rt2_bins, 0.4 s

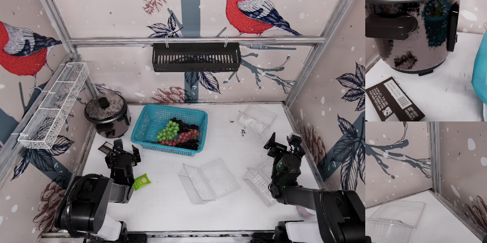R 352 -368 190, 91 -41 0, -41 -91 -7, 90. L 357 339 106, 91 33 -27, 33 -94 -5, 90. Camera -118 61 885, 64 0 -77, -1 -100 -1

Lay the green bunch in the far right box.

0 123 153 103 155 167 118 0 113 111 124 123 156 53 0
